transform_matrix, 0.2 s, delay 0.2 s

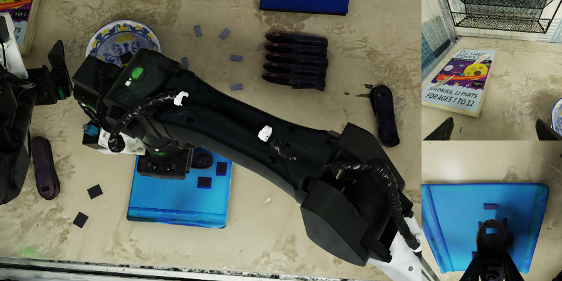R 234 87 64, -1 -6 -100, 99 -11 0, 27. L 395 317 87, 91 6 -42, 7 -100 1, 92. Camera 3 2 860, 31 4 -95, 1 -100 -4
right matrix: 0.113 0.994 -0.009 0.234 0.992 -0.114 -0.057 0.087 -0.057 -0.002 -0.998 0.064; gripper: 0.027
left matrix: 0.417 0.073 0.906 0.395 0.043 -0.997 0.060 0.317 0.908 0.014 -0.419 0.087; gripper: 0.092

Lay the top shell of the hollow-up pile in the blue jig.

right matrix: 0.114 0.994 -0.007 0.233 0.992 -0.114 -0.060 0.088 -0.060 -0.001 -0.998 0.047; gripper: 0.000
